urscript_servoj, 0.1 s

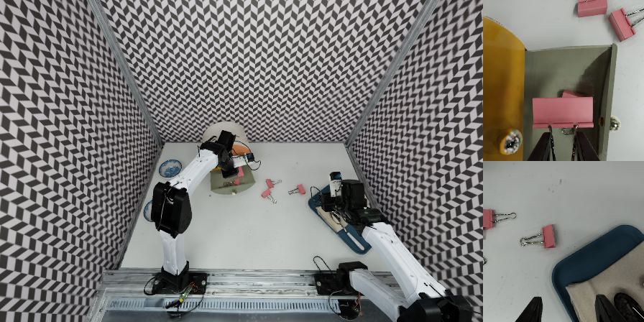R joints 6 55 39 -28 0 0, 295 -278 152, 70 7 -71, 9 -100 0, 46. L joints -22 111 101 -56 9 53, 420 107 154, 29 -29 -91, -94 -26 -21, 20. Camera -103 64 880, 63 1 -78, 1 -100 -1
servoj([0.0983, 0.9612, 0.6752, -0.4865, 0.0007, 0.0047]) # right
rq_move(129) # right
servoj([-0.3903, 1.9449, 1.7661, -0.9816, 0.1522, 0.9187]) # left
rq_move(200) # left

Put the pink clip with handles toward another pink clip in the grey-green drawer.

servoj([-0.3842, 1.9916, 1.8246, -1.0136, 0.1968, 0.9660]) # left
rq_move(240) # left
